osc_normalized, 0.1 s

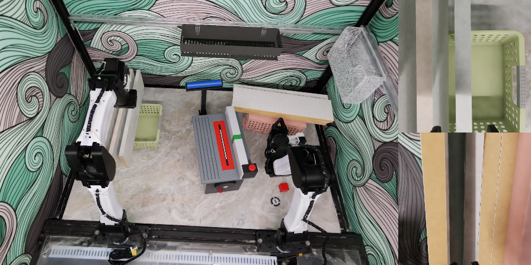R 475 -321 132, 95 -30 -5, -6 -1 -100, 10. L 458 317 232, 41 1 -91, 2 -100 0, 34. Camera -122 28 1000, 51 0 -86, 4 -100 2

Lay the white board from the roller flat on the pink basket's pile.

[0.001, 0.002, 0.002, 0.000, 0.000, 0.000, 0.81, 0.000, 0.000, 0.000, -0.001, 0.002, 0.004, 0.31]
